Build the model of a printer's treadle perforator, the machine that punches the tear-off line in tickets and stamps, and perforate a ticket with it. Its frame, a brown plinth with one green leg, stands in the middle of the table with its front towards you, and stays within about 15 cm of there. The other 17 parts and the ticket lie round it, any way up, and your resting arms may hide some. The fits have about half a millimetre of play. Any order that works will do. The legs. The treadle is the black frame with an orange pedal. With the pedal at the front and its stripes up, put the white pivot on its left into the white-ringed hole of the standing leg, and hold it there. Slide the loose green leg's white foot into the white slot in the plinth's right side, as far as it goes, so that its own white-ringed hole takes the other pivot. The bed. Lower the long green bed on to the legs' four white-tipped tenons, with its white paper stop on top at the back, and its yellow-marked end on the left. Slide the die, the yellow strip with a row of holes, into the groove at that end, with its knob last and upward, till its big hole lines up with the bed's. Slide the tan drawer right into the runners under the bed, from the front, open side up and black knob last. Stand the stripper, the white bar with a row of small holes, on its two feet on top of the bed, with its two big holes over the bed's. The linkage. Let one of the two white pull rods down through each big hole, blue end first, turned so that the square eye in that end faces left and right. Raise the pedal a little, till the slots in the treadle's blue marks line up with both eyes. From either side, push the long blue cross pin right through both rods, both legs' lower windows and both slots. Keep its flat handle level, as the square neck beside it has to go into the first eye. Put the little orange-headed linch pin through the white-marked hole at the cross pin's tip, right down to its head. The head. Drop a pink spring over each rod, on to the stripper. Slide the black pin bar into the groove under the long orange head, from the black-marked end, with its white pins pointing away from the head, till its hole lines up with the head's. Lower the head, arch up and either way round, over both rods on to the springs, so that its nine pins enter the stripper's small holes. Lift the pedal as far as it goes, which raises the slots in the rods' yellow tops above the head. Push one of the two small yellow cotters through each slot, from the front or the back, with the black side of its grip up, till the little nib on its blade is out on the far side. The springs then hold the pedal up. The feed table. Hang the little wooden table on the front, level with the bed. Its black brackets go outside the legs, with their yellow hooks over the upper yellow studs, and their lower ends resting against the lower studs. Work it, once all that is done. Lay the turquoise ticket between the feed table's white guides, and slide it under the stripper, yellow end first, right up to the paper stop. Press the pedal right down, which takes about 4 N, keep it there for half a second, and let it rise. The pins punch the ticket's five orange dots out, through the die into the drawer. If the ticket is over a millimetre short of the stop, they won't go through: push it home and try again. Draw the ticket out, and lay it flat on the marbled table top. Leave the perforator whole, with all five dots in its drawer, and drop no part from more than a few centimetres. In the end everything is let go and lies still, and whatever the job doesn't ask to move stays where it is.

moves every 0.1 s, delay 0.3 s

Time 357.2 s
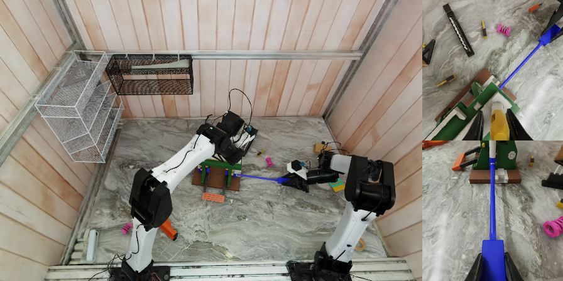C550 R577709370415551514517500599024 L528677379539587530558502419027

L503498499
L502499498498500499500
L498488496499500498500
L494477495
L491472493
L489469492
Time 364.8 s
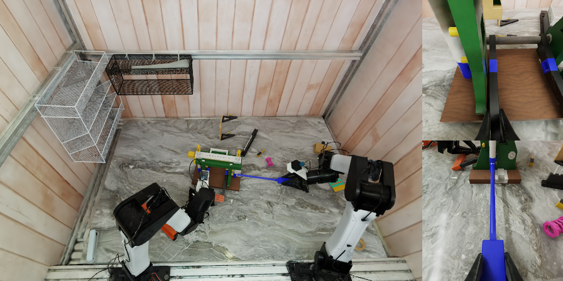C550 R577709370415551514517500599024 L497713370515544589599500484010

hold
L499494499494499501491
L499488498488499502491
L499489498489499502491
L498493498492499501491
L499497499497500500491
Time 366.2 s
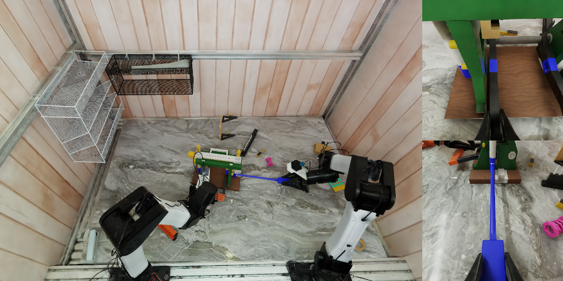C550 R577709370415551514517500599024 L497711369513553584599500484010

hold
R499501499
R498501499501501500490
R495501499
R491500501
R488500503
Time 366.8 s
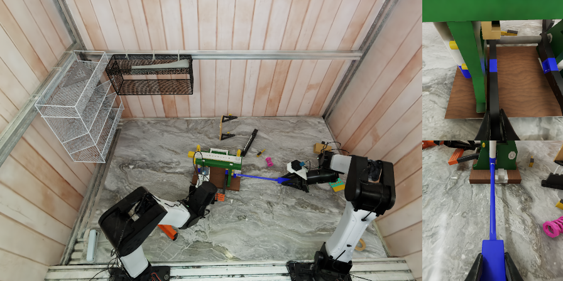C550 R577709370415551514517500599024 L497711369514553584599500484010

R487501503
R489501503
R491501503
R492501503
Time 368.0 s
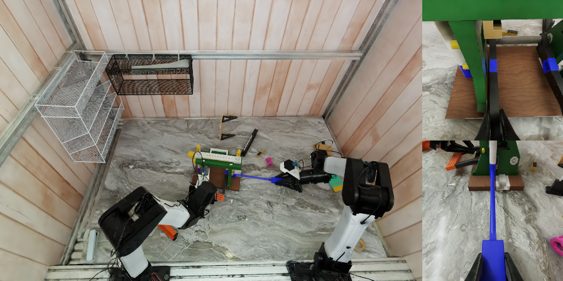C550 R570709370415551515518501598024 L497711369514553584599500484010

hold
hold
hold
hold
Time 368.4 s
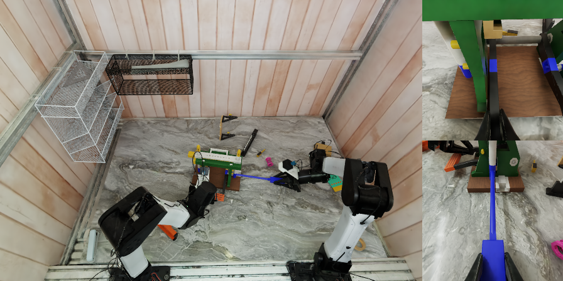C550 R569709371415551515518501598024 L497711369514553584599500484010

hold
hold
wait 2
R500500504501502500490
R500500508
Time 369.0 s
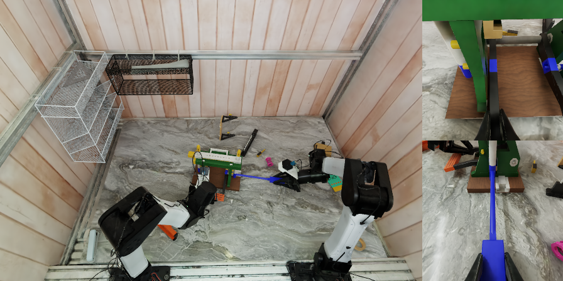C550 R568709371415551515518500598024 L497711369514553584599500484010

R495500508
R491499509
R488499509
R488499508
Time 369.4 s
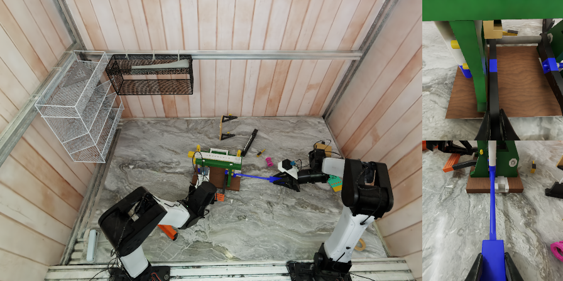C550 R568709371415551516518500598024 L497711369514553584599500484010

R488499508501503500490
R487499508502503499490
R487499509
R487499509
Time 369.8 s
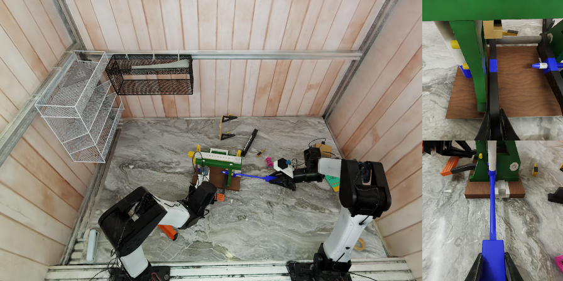C550 R564709372415551515518500598024 L497711369514553584599500484010

R488499509
R490499509
R492499508
R494499506501501500490
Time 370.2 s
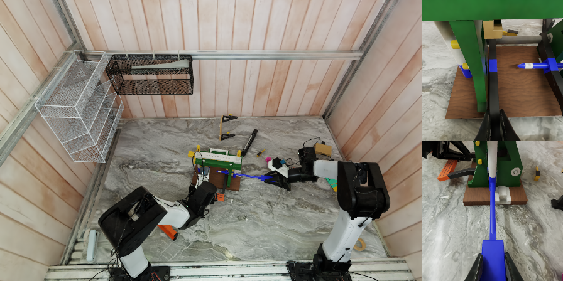C550 R559709372416551516519500598024 L497711369514553584599500484010

R494500505502500500490
R494500503
R493500502502499499490
R495500502
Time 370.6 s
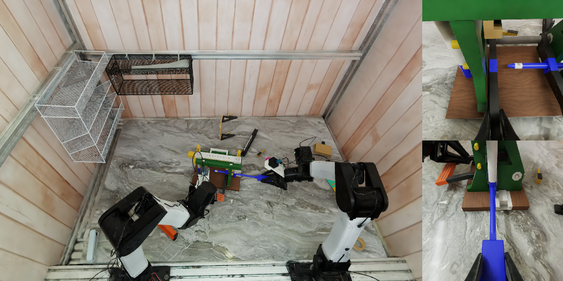C550 R555709373416551516519501598024 L497711369514553584599500484010

R498500502
R499500502
R499500502
R499500502
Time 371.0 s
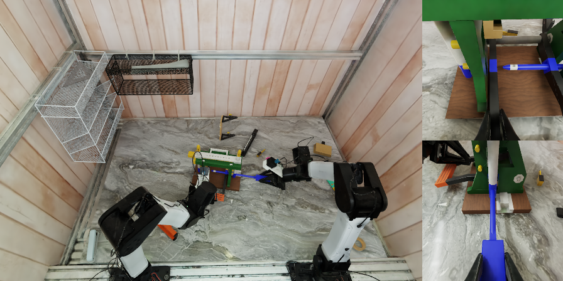C550 R554709373415551516518500598024 L497711369514553584599500484010

R499500502
R500500502
hold
hold
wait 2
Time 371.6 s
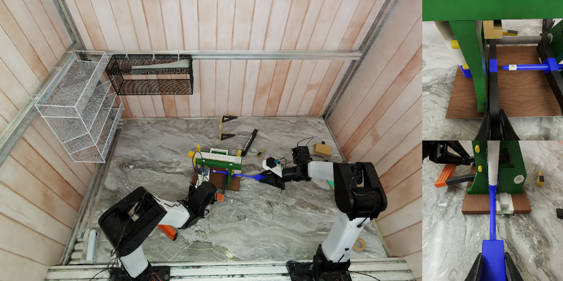C550 R553709373416551516518500598024 L497711369514553584599500484010

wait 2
R497500502
R494501502
R492501503
R492501502
R493501502
R493501501
R492501502
R490501502
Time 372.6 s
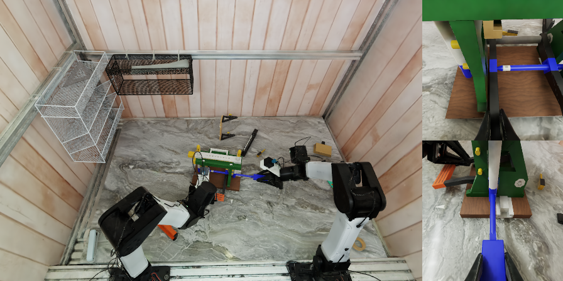C550 R551709374416552516517498598024 L497711369514553584599500484010

R490501502
R488501503
R485501503
R483500504
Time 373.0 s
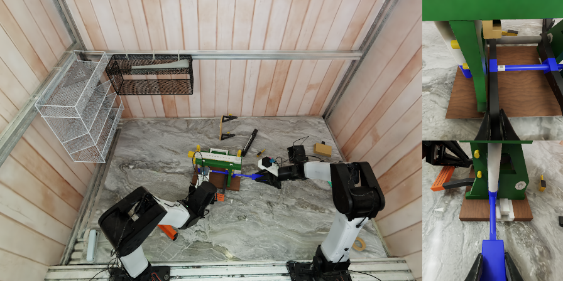C550 R550709374416552516518498598024 L497711369514553584599500484010

R484500504
R486500503
R489500503
R491500503
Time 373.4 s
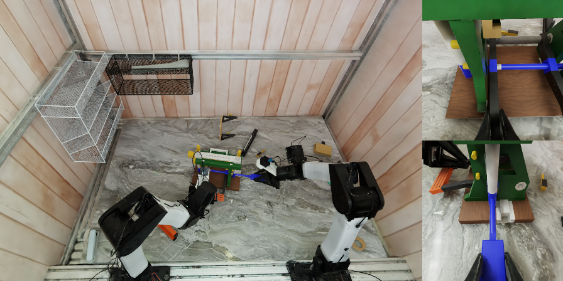C550 R548709374416553516519500598023 L497711369513553584599500484010

R492500502
R493500502
R495500502
R498501501
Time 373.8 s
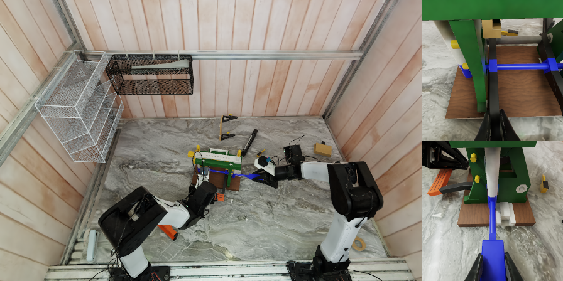C550 R546709375417553516519500598023 L497711369513553584599500484010

R498501501
hold
hold
hold
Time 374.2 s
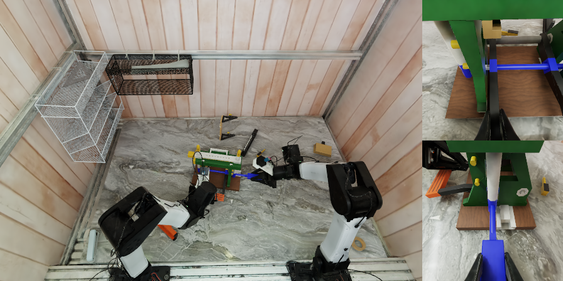C550 R545709375417553516518499598024 L497711369513553584599500484010

hold
hold
R501500498
R500500498
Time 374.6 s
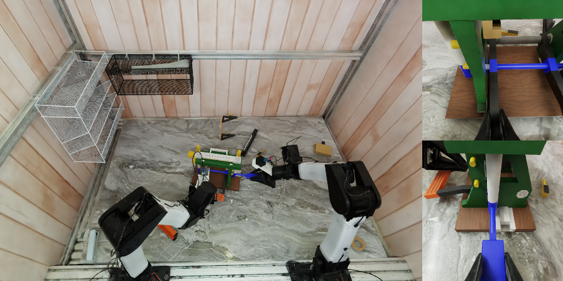C550 R544709375416552516518498598023 L497711369513553584599500484010

R500500498
R500500498 L501499500500500500514
R500500498 L501500500500500500514
L501500500500500500512
L503501499
L503502499
L503502499
